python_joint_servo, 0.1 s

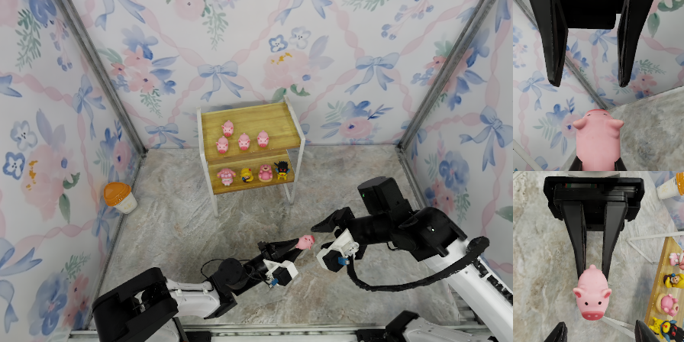R joints 32 66 75 -62 -29 -94, 196 -86 282, 18 69 -70, 63 47 62, 47. L joints -57 85 20 76 6 39, 197 -34 229, 44 -88 18, -64 -45 -62, 21. Camera -79 63 907, 61 1 -79, -1 -100 -2
right.servo_j([0.555, 1.159, 1.316, -1.082, -0.510, -1.648])
right.gripper.move(0.047)
left.servo_j([-0.999, 1.480, 0.343, 1.329, 0.099, 0.682])
left.gripper.move(0.021)

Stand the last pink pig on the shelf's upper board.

right.servo_j([0.594, 1.197, 1.243, -0.973, -0.488, -1.598])
right.gripper.move(0.046)
left.servo_j([-0.999, 1.481, 0.343, 1.329, 0.099, 0.682])
left.gripper.move(0.017)
